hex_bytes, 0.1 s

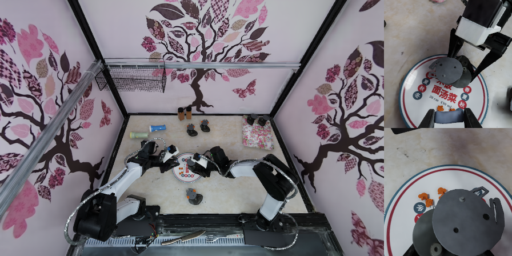R 29 843 393, -79 58 20, 25 1 97, 55. L -79 766 388, 80 54 25, 34 -6 -94, 29. Camera 903, 1 78 63, 100 -1 0

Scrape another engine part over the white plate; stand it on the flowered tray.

800800800800800800D8F801802804800800800FFF
